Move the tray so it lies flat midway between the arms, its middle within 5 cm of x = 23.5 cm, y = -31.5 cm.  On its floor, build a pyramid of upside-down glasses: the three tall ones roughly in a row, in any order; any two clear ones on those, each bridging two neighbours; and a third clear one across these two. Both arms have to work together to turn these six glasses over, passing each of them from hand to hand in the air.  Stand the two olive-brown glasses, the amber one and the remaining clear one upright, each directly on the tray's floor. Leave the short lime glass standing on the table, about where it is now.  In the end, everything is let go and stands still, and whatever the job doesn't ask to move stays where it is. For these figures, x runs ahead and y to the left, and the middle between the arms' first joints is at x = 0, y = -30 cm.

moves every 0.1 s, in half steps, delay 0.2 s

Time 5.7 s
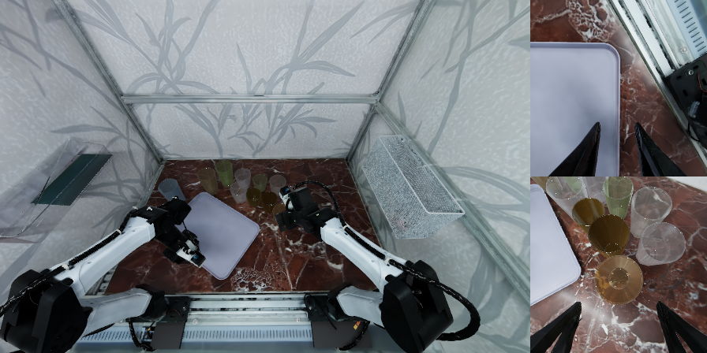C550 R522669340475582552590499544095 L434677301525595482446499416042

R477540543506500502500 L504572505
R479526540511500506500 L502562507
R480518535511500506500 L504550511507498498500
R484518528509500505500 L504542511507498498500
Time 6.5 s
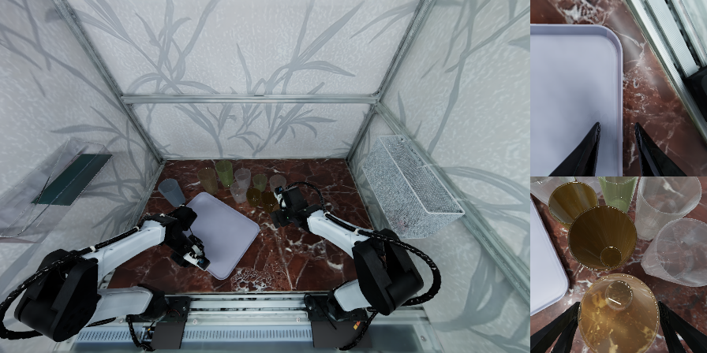C550 R518680349476583551590499544095 L435691302524595482445498417042

R498518503 L498522493
R499522502 L494524488
R500522497 L496522489
R502520494 L496516495
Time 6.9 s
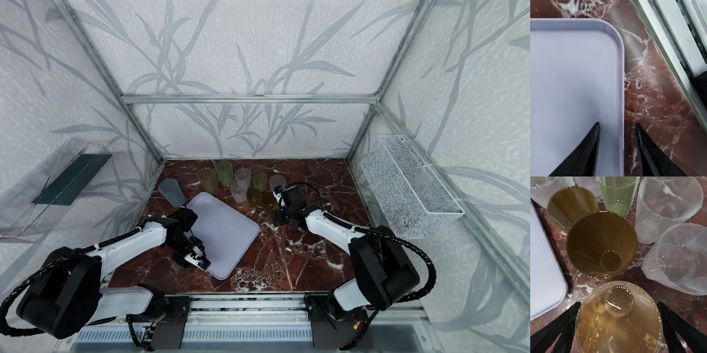C550 R517681350475582552590499544095 L434693301524595482445499417042

R503518492 L498510499
R503516492 L498508499
R503516492 L498508496
R505518491 L498508496
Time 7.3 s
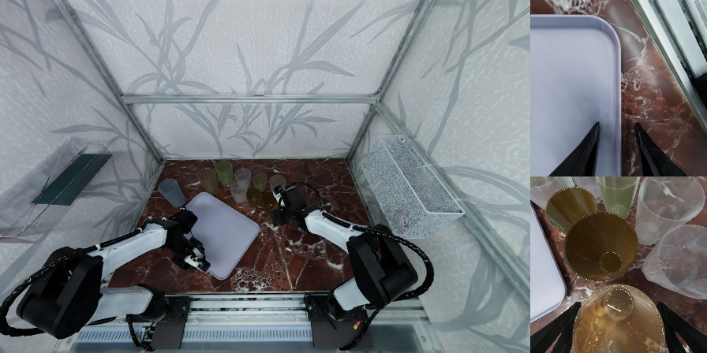C550 R517682351475581552590499544095 L434694301525595482445499417042

R503516492 L497506498
R501508496
hold
hold
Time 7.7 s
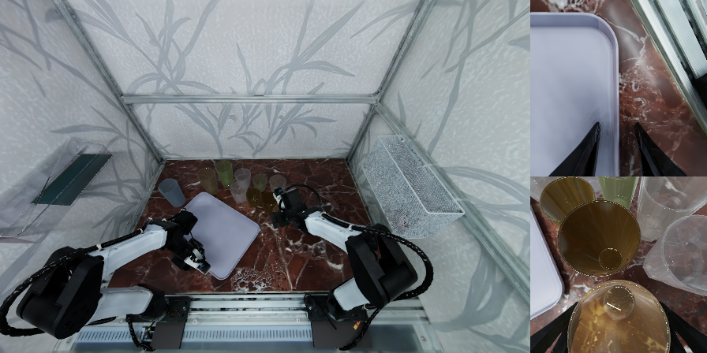C550 R517684349475582552590499544095 L434695300525595482445499417042

hold
hold
hold
R501500498500500500473 L500500500500500500460
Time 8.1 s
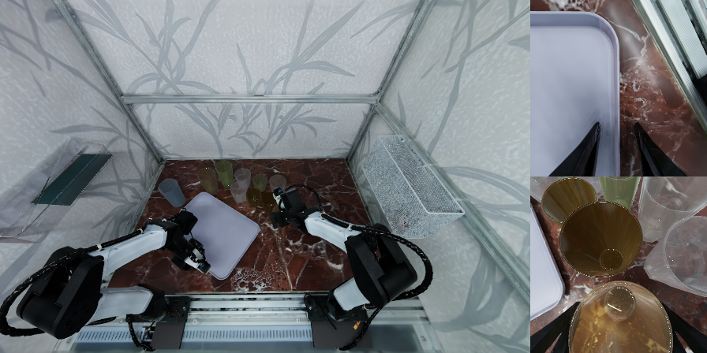C550 R517684350475582552590499544095 L434695300525595483445499417042

R501500498500500500473 L500500500500500500460
R500498500500500500486 L500500500500500500482
R501500498500500500487
R500500500500500500487
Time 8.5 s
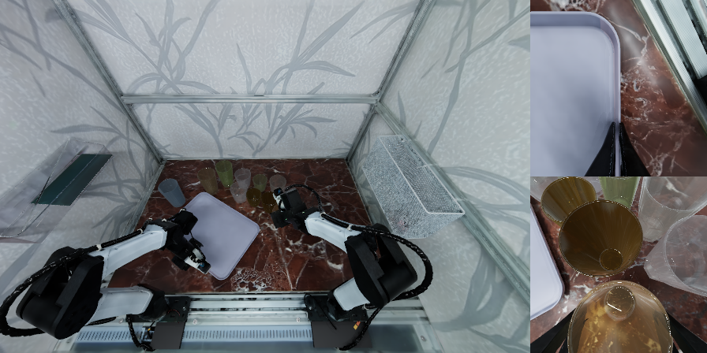C550 R517684350475582552590499544082 L434695300525595483445499417004

R500500500500500500487
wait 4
R501494498
R502486497 L502500501
R505468491 L502496501
R508450486 L500494500
R519426479 L512490497500498500498
R526408477 L525486494500494500498
R522418484 L525486494500494500498
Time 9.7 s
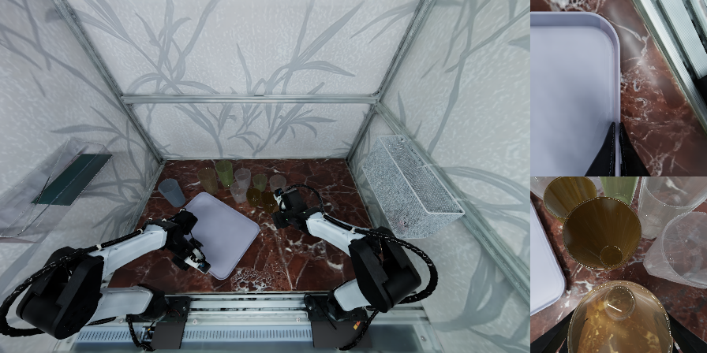C550 R518681347476583551590499545082 L434695300525595483445499416004

R530416488 L529490495500494500498
R540420488 L534492496501492498498
R545416484 L539494495501492498498
R543412510 L542494495501490498498
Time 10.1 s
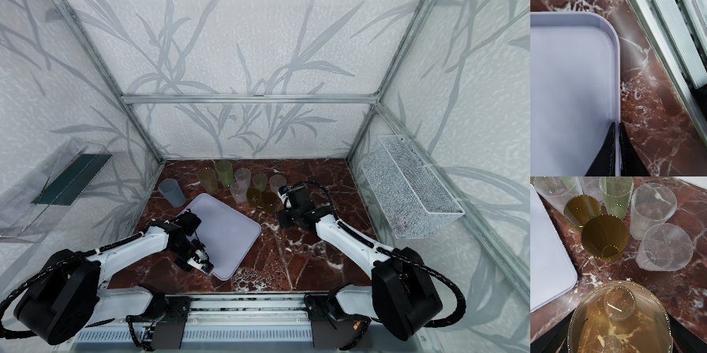C550 R523671343476582552590498544082 L438694299524596483447498415003

R537414534 L546494495502488497498
R536422551 L549494495502488497498
R520448536499494502490 L559494492501486496498
R506474512497492500490 L570494491501484496498
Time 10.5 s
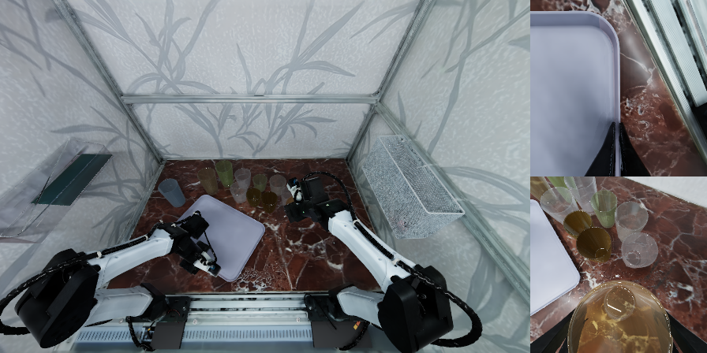C550 R531659348477581554591498542082 L444694297524596484450498413003

R495490496496492502490 L580494491501480496498
R494488498498494503490 L587494492501478496498
R495486504 L594494497501476496498
R494484505 L595492498501474496498
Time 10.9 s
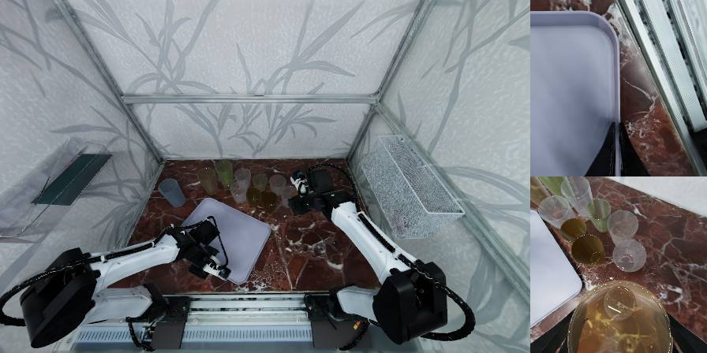C550 R533657349477582552590498543082 L454694293525596485455498411003

R494484505 L596492496501474496498
R495484506 L598492497501474496498
R499492504 L598492497502474494498
L598492497502474494498
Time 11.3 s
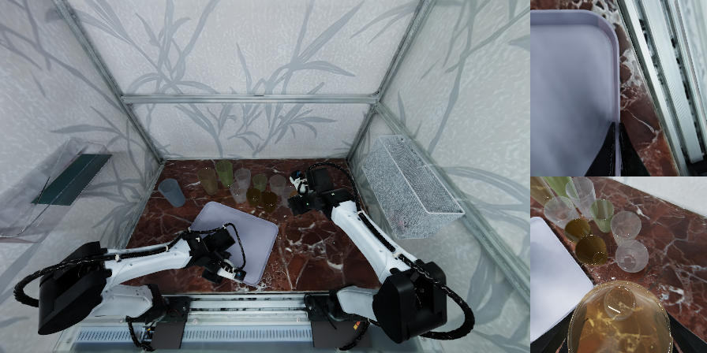C550 R532656349475582552589499545082 L466694290525596487464497407003

L595492498502476494498
L597492499502476494498
L591492500503478492498
L584492499503480492498
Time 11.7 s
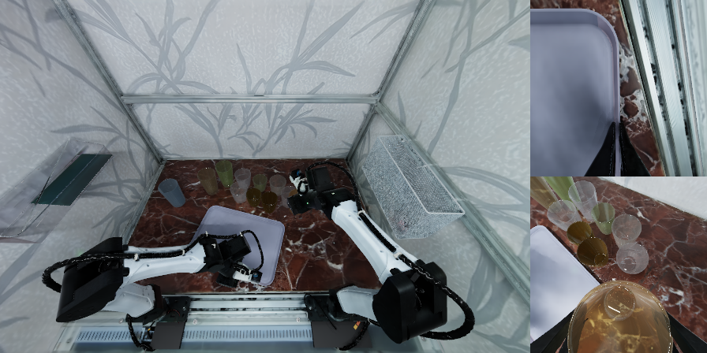C550 R532655349474582552589499545082 L479695287525596490473497404003

L567490501503486492498
L560492504503488492498
L556496503502490494498
L554498502502492494498
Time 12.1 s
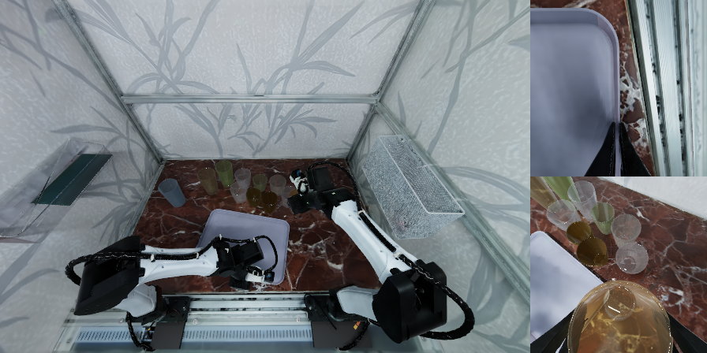C550 R532655350474582552589499545082 L487695286526596493481498402003

L550498501502494494498
L544498501501496493498
L543498500501496493498
L543500500501496493498
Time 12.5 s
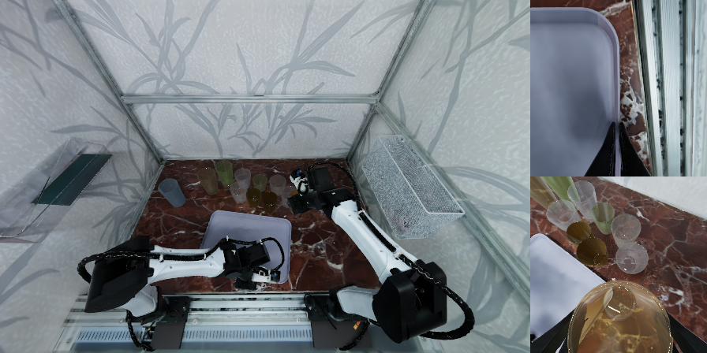C550 R532655350474582552589499545082 L491695286526596495485499401003

L544500496501498493498
L542502497501498493498
L537502498501500493498
L531502499501500493498
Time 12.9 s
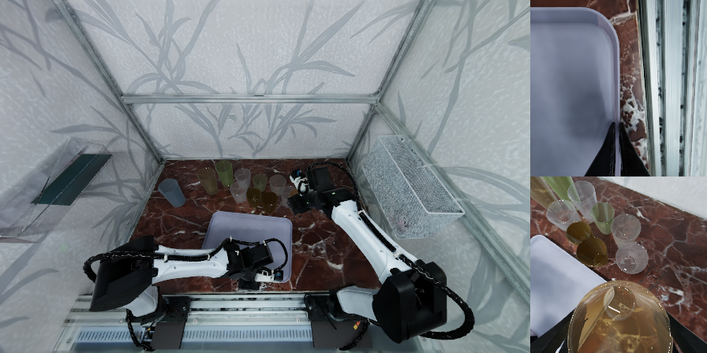C550 R532655350474582552589499545082 L493695286526597496488499401003

L528502499501502493498
L528502499501502493498
L528502499501502493498
L528502499501502493498
L525502497501502493498
